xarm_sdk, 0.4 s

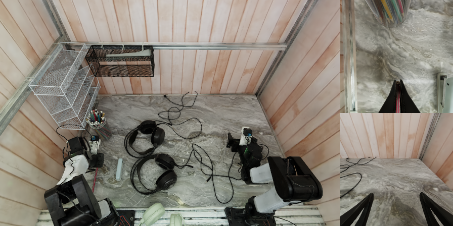R 364 -318 98, 97 -7 -21, -6 -100 3, 94. L 259 411 42, 41 2 -91, -2 -100 -3, 6. Camera -108 55 889, 62 -1 -79, -1 -100 0
right.set_servo_cartesian([364.2, -318.2, 97.8, 170.9, -77.4, 5.2])
right.set_gripper_position(850)
left.set_servo_cartesian([258.8, 411.2, 41.6, -178.1, -23.9, -1.7])
left.set_gripper_position(59)

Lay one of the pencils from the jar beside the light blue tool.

right.set_servo_cartesian([364.3, -318.2, 98.0, 170.9, -77.5, 5.2])
left.set_servo_cartesian([254.5, 405.7, 17.6, -180.3, -22.0, 0.2])
left.set_gripper_position(30)
